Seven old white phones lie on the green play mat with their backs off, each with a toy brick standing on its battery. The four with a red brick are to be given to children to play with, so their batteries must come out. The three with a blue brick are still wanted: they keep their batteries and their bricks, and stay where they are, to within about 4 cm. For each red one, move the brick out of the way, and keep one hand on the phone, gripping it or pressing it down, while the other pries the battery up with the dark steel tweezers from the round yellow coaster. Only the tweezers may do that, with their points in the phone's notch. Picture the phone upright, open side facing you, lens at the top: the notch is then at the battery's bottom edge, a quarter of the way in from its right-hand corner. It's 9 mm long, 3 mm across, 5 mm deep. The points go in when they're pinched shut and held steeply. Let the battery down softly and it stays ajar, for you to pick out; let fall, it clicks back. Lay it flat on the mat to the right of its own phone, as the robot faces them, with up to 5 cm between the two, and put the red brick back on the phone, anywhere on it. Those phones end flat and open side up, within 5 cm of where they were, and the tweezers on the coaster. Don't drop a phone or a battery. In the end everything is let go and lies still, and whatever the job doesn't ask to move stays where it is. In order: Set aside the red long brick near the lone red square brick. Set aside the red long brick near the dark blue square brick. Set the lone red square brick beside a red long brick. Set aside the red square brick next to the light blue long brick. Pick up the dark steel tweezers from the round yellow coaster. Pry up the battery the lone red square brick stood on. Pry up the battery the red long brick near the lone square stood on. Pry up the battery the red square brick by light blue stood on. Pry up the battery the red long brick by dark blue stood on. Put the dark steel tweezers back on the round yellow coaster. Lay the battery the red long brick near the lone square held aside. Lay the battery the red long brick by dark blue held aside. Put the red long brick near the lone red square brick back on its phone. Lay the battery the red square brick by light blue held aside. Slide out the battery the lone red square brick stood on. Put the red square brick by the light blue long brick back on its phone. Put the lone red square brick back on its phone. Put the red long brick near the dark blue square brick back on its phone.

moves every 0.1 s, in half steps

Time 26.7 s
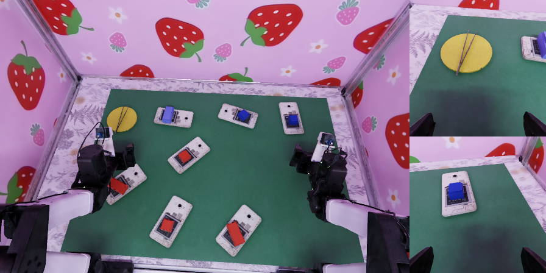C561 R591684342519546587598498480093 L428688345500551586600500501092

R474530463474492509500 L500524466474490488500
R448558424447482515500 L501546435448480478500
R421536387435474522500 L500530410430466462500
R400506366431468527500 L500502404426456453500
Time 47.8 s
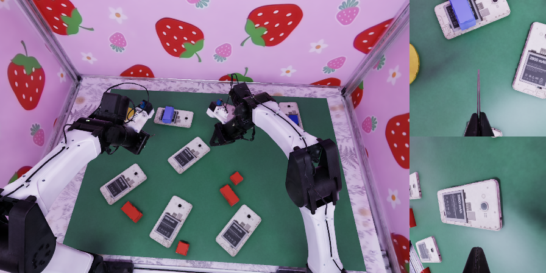C561 R507686347439578490567558547000 L452675344522589539584503446003

R439532521468502538500 L573524342433546555498
R440536511481498528500 L565538361438540554498
R461524492489498516500 L538546409445524550498
R478510489495498511500 L517540449453508544498
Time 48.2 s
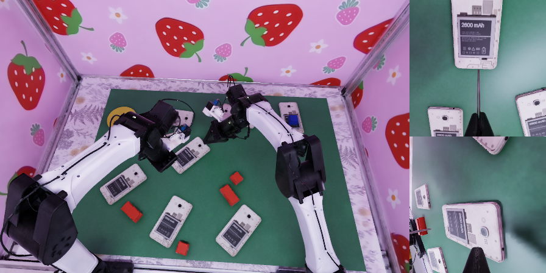C561 R501692352429569485559570539000 L470678326509599509566501424003

R483502487495498509500 L505520485470500531498
R488500486494498507500 L500502500482498520498
R486490492496498507500 L490492491486498512498
R486486492496498507500 L486492485488498511498
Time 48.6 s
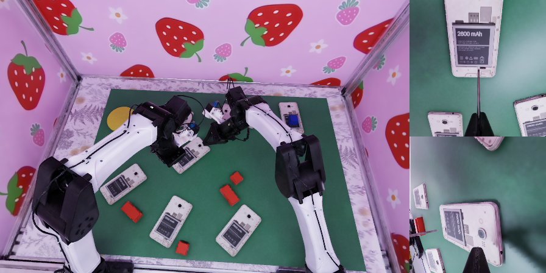C561 R501694351429568484559571539000 L475680329502600502565500424003

R486486492496498507500 L482500478488498511498
R486488492496498507500 L480504477488498513498
R488488492496498507500 L481504480488498511498
R491490495 L481504480488498511498
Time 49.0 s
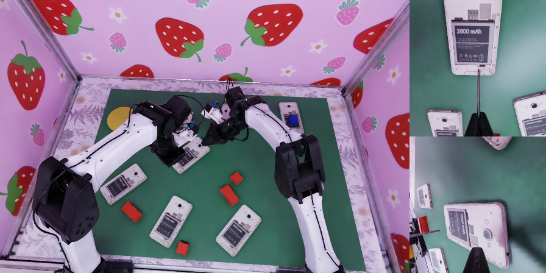C561 R500693350427566483557573539000 L474680328501600500565500424003

R495494496 L484502483491500510498
L489500488493500508498
L492500491496500505498
L497500495
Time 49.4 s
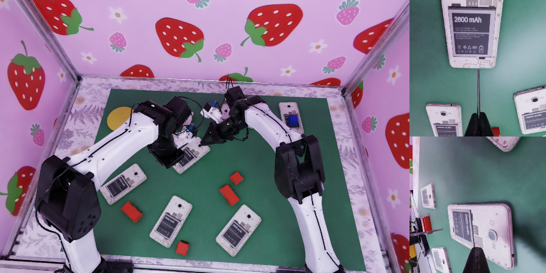C561 R499692350426565483556574539000 L472680326497600497565500424003

hold
hold
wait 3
R502520507502500499500 L510508507503502497498
R505540512 L520516516506502495498
